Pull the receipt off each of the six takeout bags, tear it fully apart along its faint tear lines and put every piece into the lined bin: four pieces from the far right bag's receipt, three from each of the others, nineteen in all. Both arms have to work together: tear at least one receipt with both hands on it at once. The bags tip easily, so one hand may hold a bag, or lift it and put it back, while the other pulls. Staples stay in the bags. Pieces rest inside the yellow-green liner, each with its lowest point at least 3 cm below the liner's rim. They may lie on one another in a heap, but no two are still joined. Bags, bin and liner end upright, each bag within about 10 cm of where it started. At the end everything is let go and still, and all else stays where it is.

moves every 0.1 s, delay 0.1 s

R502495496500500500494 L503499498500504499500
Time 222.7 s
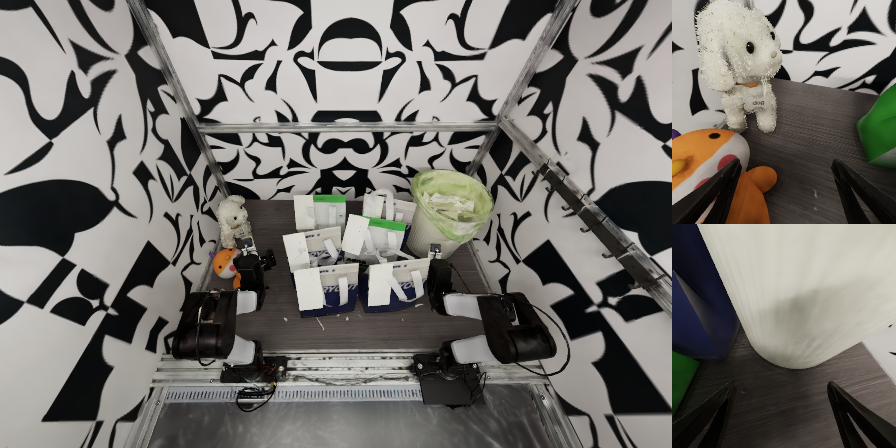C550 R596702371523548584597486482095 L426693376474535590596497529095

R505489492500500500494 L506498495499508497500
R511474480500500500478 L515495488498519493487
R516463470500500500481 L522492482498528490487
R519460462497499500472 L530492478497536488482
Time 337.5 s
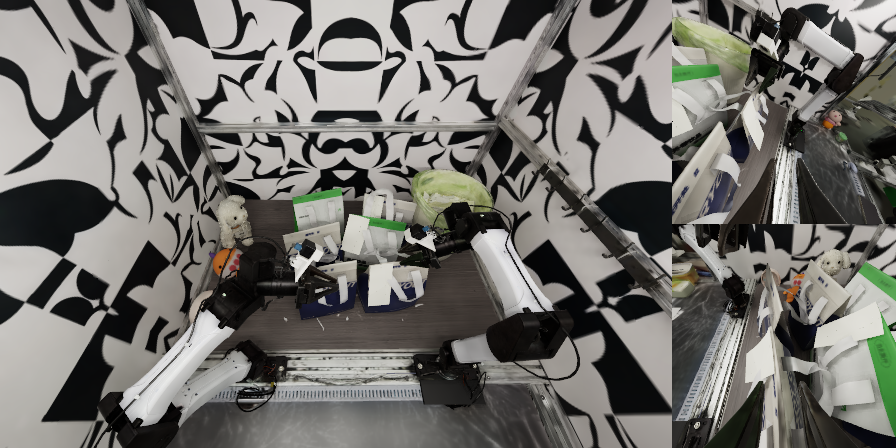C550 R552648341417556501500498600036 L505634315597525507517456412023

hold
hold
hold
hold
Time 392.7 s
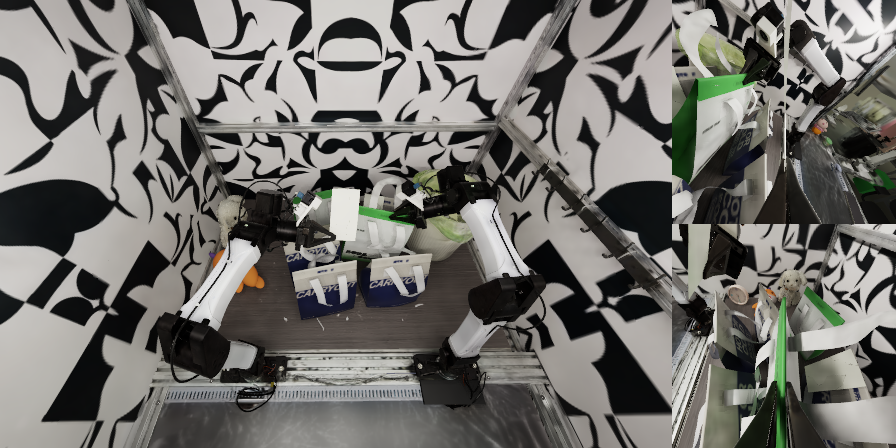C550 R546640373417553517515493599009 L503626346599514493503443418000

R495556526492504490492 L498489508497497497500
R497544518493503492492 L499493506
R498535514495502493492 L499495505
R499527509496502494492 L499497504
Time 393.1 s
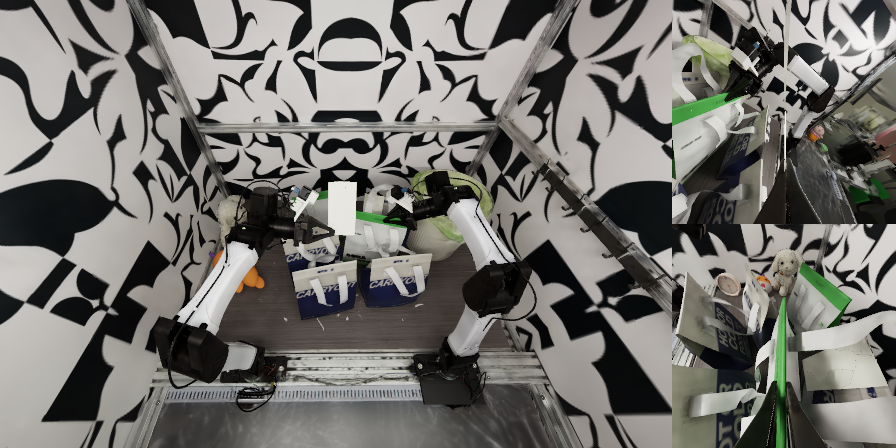C550 R545649379419557516518498598009 L503623347599512494502441420000

R500525507497501494492 L499498504
R500523506497501494530 L499498504
R500522505497500494530 L500499503
R500522504497500494522
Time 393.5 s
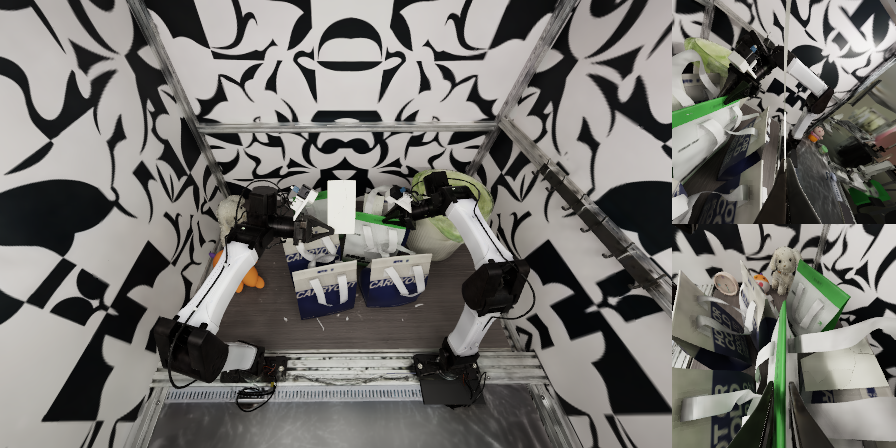C550 R544650380419557517518496598037 L503623348599511495503441419000

R501523502495500494500
R501522501495501495500
R501516499495501496500
R502504497497500498500
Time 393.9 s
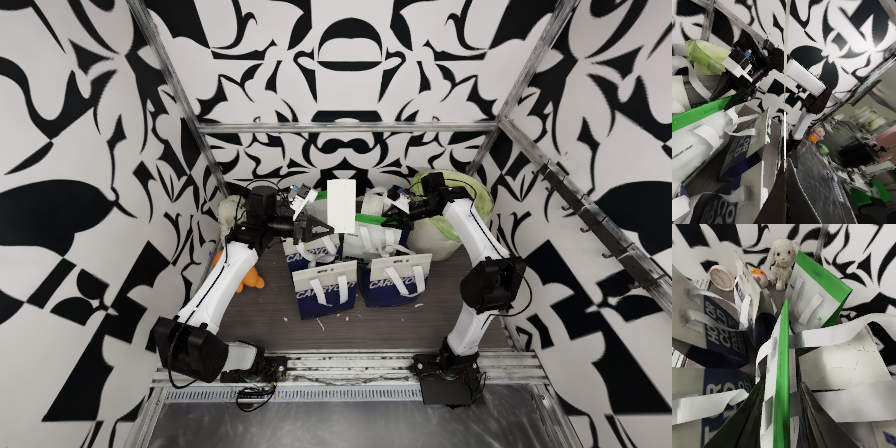C550 R544655381422560516519498598037 L503623348599511495503441419000

R503492497
R505476505498504504500
R507462513499509508500
R508453525497516516500
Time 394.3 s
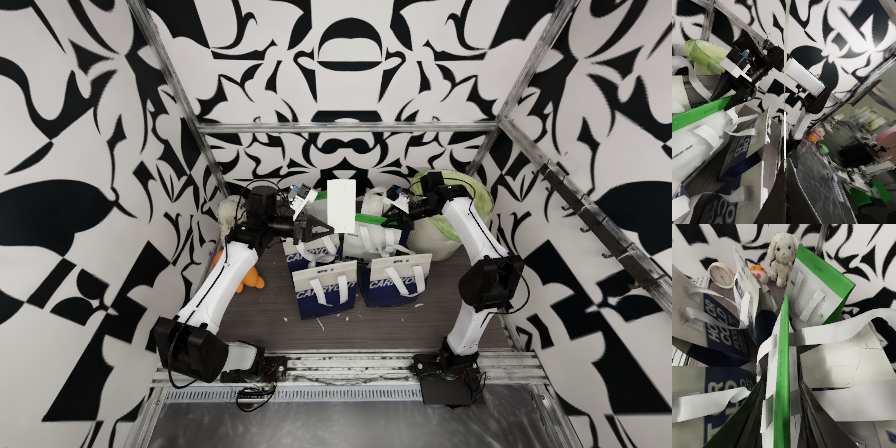C550 R545652382422561516519499598037 L503623348599511495503441419000

R509449534495521524500
R511443538494523530500
R511435536495522534500
R512425525495517536500 L505499503
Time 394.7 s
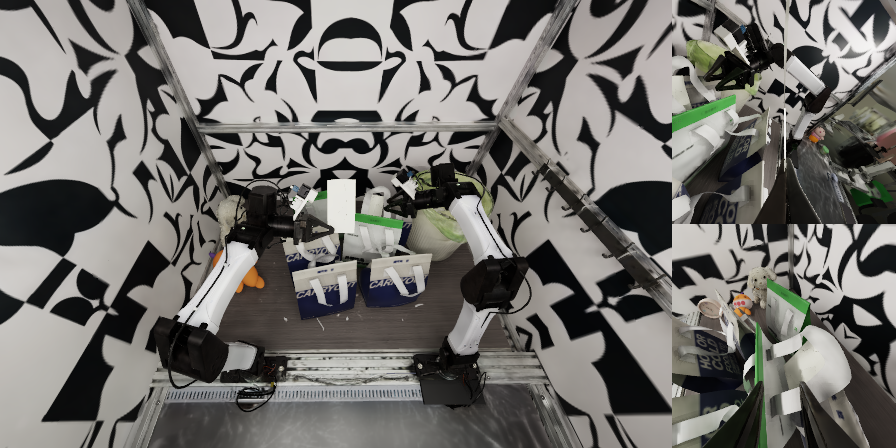C550 R548643392418548530539510592037 L503623348599511496503441419000

R514414516498513537500 L510499506500502501500
R516408503499507536500 L523496515500505500500
R517409493499503535500 L534494523500507500500
R517414481499498532500 L543492528501509500500
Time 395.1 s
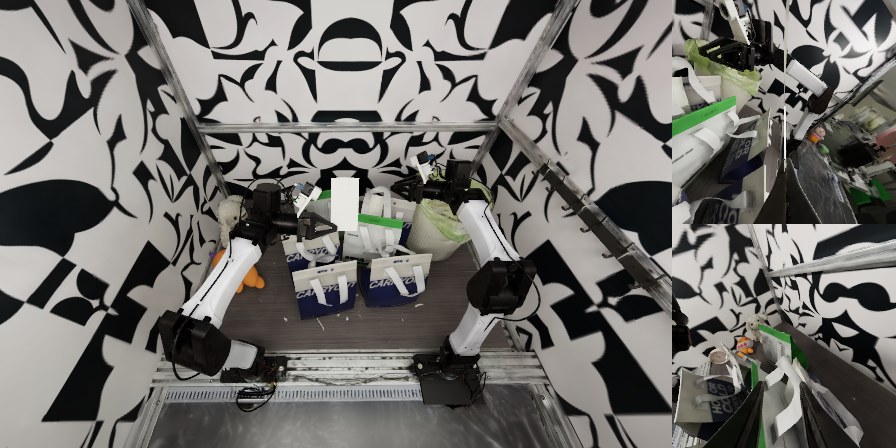C550 R553625400412520542547535581037 L508623352599512492500441420000

R517420473498495529500 L546490530501509500500
R516426463498492524495 L547488530502510499500
R516431455498490520495 L547490528500510500500
R514440448497489515500 L543492525499509500500
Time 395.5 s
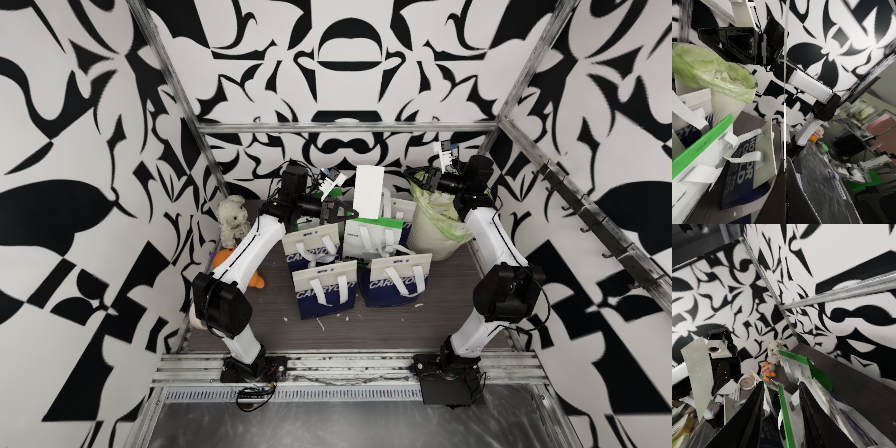C550 R558610395408499539533553579033 L524620363598512482492443418000

R513447444497488511500 L539495522497509501500
R509458450498490507500 L528498514497508501500
R506467457500492504500 L520500508497507501500
R503477468501495502500 L510503499496505501500
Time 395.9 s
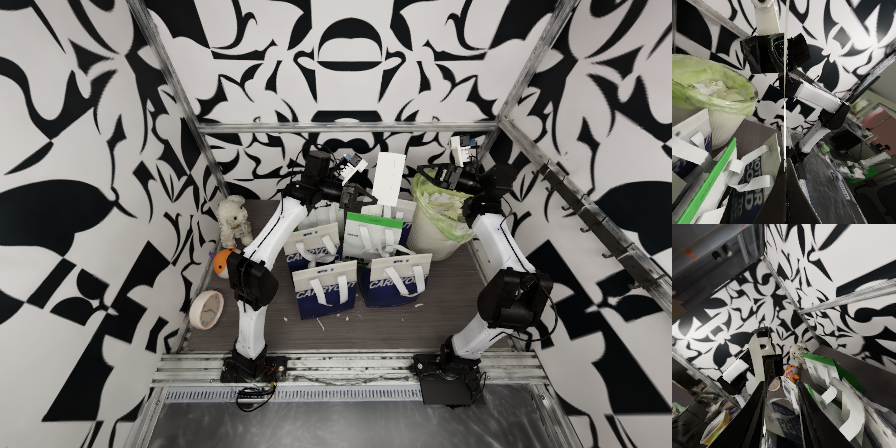C550 R562600385405492530519560577033 L535618371596512477487444418000

R502482476502498501500 L505503495496504501500
R502485482503499500500 L502502494497504500500
R502486485504500500500 L502501494498504500500
R502486487504501500500 L502501495498504499500
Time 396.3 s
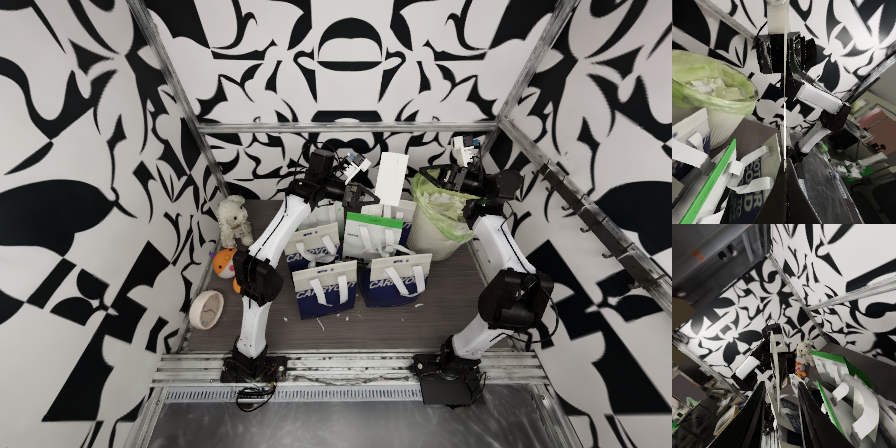C550 R562599382404491527516561577033 L535618371596513476488442420000

R502487489504501500500 L502500495499504499500
R502489490503501500500 L502502496499503499500
R501493494 L502502498
R501498498 L501502500
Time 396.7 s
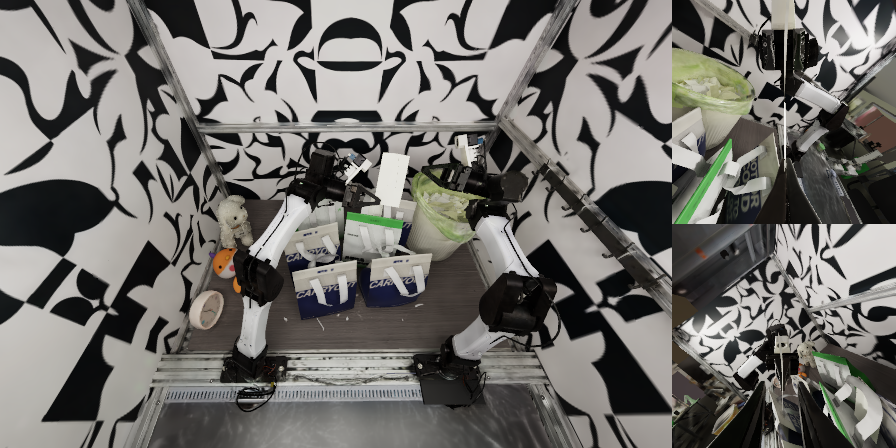C550 R562596379404491527517559579033 L536618370596512473485442420000

R501501502 L501502501
R501502503 L501503502
R500502503 L501503502
R500502502 L500502501
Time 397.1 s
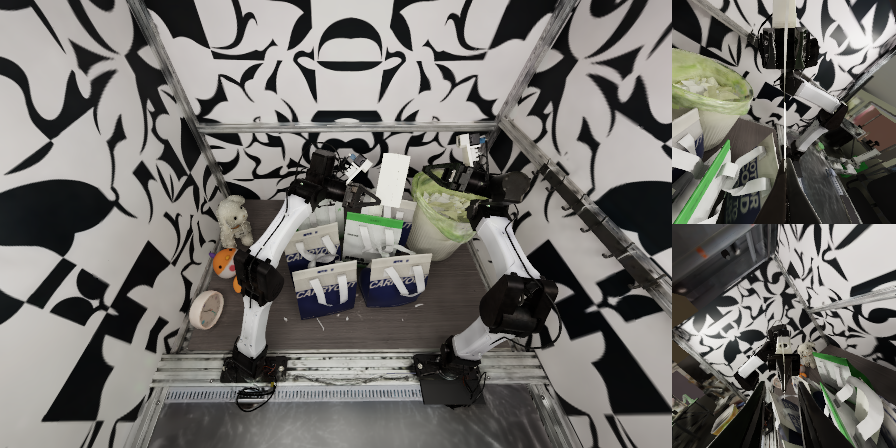C550 R562595378404491527517558579033 L536618369595511472484442420000

R500502502
R500502502
R500502502
R500502502
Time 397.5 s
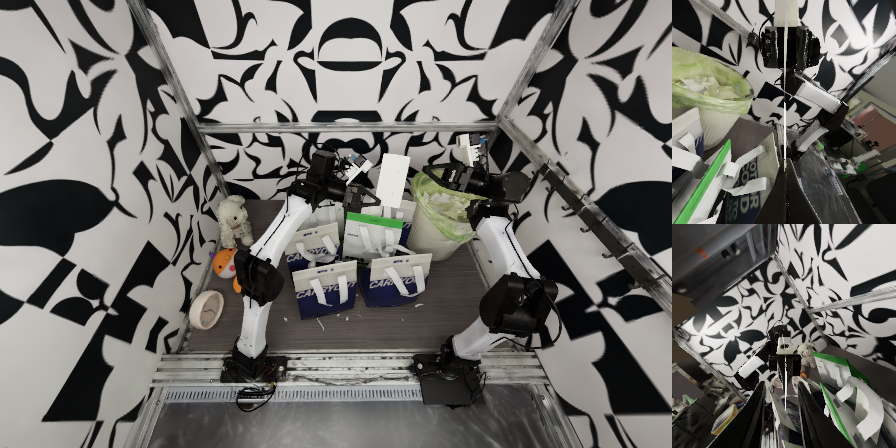C550 R562595378404491527517559579033 L536618370595511472484441421000

R500502502
R500501502
hold
hold
R497500502
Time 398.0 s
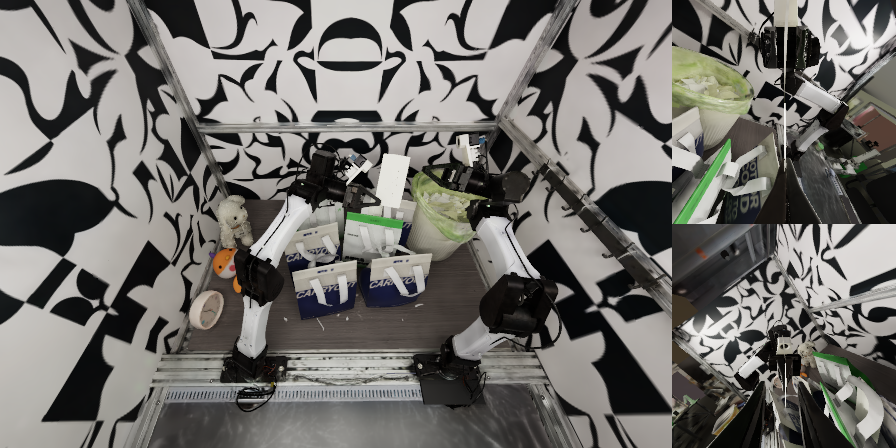C550 R562596379404491528517559579033 L536619370595511472484441421000

R494500503
R487499506
R480497508
R473493508
